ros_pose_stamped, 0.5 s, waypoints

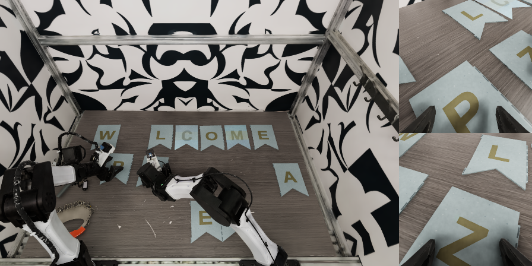R 384 124 16, 75 28 -60, 34 -94 0, 77. L 404 299 30, 60 -52 -60, -66 -75 0, 76. Camera -115 -61 882, 63 -1 -78, 0 -100 1
right_pose: {position: {x: 0.3837, y: 0.1236, z: 0.0155}, orientation: {x: -0.880, y: -0.155, z: -0.442, w: 0.080}}
right_gripper: {position: 0.0771}
left_pose: {position: {x: 0.4045, y: 0.2987, z: 0.0299}, orientation: {x: 0.839, y: -0.313, z: 0.416, w: 0.157}}
left_gripper: {position: 0.0759}

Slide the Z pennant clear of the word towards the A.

right_pose: {position: {x: 0.3658, y: 0.0300, z: -0.0215}, orientation: {x: -0.903, y: -0.180, z: -0.388, w: 0.036}}
right_gripper: {position: 0.0773}
left_pose: {position: {x: 0.4045, y: 0.2988, z: 0.0299}, orientation: {x: 0.839, y: -0.313, z: 0.416, w: 0.158}}
left_gripper: {position: 0.0765}
